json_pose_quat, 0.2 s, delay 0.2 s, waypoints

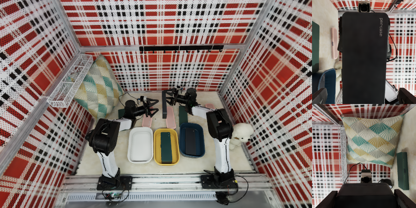R 514 -10 220, 33 94 0, 0 0 -100, 67. L 417 50 218, 34 -94 0, 1 0 100, 87. Camera -118 54 888, 64 0 -77, -1 -100 -1
{"right": {"position": [0.514, -0.010, 0.220], "rotation": [0.698, -0.696, 0.119, -0.121], "gripper": 0.067}, "left": {"position": [0.417, 0.050, 0.218], "rotation": [0.696, 0.697, 0.124, 0.119], "gripper": 0.087}}

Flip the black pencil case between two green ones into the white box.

{"right": {"position": [0.514, -0.011, 0.220], "rotation": [0.699, -0.695, 0.117, -0.121], "gripper": 0.052}, "left": {"position": [0.404, 0.012, 0.220], "rotation": [0.697, 0.696, 0.121, 0.123]}}
